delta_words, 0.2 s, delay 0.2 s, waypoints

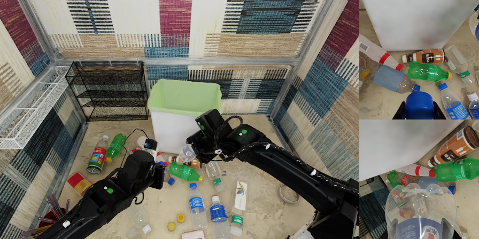R 55 550 403, -42 77 47, 52 63 -58, 51. L -64 586 339, 35 62 71, 93 -18 -31, 29. Camera 804, 1 71 70, 100 -1 0

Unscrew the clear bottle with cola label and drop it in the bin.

R right 28 up 49 away 18 tipaway 12 cw 8 tipleft 2 close 41 L left 14 down 30 near 11 tipnear 6 cw 5 tipleft 7 close 29
